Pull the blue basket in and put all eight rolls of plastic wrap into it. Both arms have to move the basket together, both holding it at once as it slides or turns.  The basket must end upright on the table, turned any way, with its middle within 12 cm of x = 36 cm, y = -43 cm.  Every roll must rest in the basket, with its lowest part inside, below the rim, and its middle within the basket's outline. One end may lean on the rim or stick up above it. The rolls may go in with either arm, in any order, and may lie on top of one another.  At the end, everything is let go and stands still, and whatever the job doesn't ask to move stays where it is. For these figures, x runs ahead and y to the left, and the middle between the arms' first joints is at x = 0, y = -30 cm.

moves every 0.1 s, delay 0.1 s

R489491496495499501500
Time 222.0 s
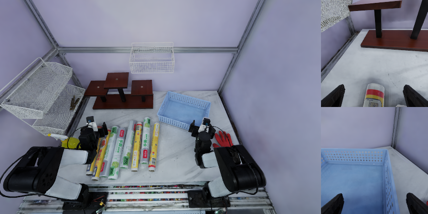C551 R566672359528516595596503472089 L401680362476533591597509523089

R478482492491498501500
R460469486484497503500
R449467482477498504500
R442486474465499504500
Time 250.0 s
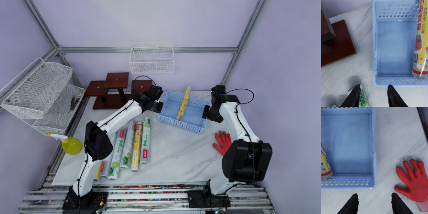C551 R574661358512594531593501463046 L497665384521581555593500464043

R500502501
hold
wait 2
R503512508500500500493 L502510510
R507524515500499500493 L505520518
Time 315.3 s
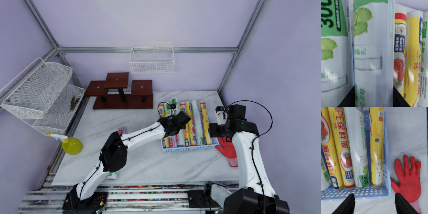C551 R575658336499588548600501501056 L530677364524569568595470496047

L503500498
L503501498
L503500498
L502495496499501499514
L501489495499501499509
L497473489499500500508
L491463484
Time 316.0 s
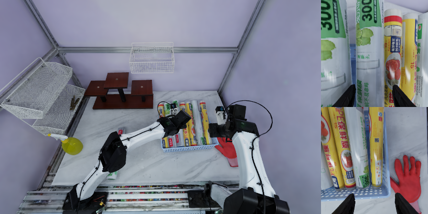C551 R575658336499588548600501501056 L530673364526569568595468496056

L471470475495500504500
L450481467492500507500
L432500461489500510500
L428513461486501511500
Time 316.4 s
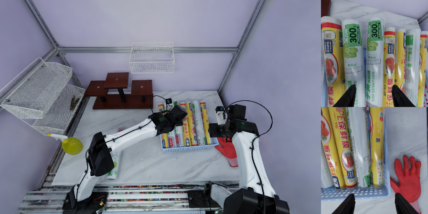C551 R575658336499588548600501501056 L517657356525570567595470496056

L426523464485501512500
L428527464484502512500
L428527461484503513500
L429524459483503512500
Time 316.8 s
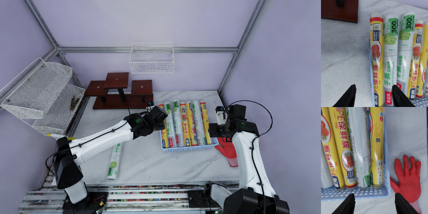C551 R575658336499588548600501501056 L495657348519577561597476500056

L428522459483503512500
L427522459483503513500
L426524458482504514500
L426524457481504514500
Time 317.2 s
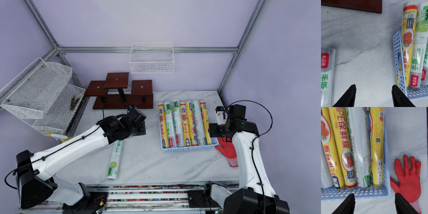C551 R575658336499588548600501501056 L467656338512584553599484503056

L428525457481505514500
L431524457481505513500
L444524461482505512500
L456523466482505511500
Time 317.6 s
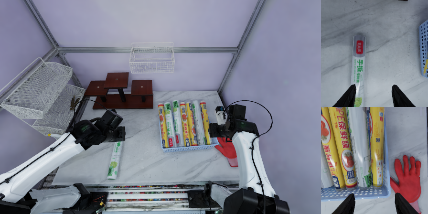C551 R575658336499588548600501501056 L443656328505589545600492505056

L476523475484506508500
L489523482486505507500
L498522486488504505500
L501520489490503504500
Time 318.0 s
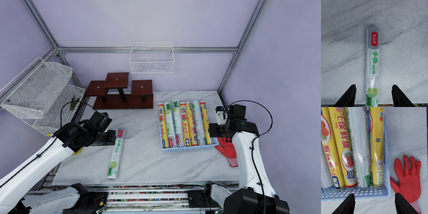C551 R575658336499588548600501501056 L437656325502591541600497503056

L501519490490502503500
L501519490490502503500
L501517492492501503500
L501513495494501502500
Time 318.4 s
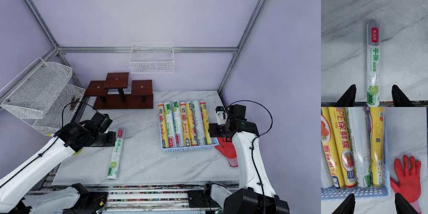C551 R575658336499588548600501501056 L437659323501593536600498501056

L501506497497500501500
hold
hold
hold
